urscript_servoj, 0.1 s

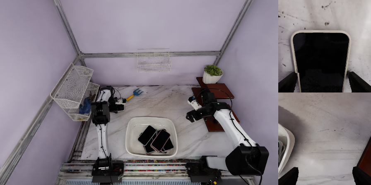R joints -1 76 67 -59 -10 -23, 297 -276 179, 37 17 -91, 42 -91 0, 88. L joints 4 140 118 -67 10 85, 473 313 14, 2 -17 -99, -99 -15 1, 89. Camera -130 83 911, 66 2 -75, 0 -100 -2
servoj([-0.0205, 1.3247, 1.1714, -1.0232, -0.1811, -0.4082]) # right
rq_move(2) # right
servoj([0.0740, 2.4400, 2.0557, -1.1698, 0.1741, 1.4897]) # left
rq_move(0) # left

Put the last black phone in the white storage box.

rq_move(0) # right
servoj([0.0738, 2.4720, 2.0466, -1.1612, 0.1715, 1.4893]) # left
rq_move(12) # left
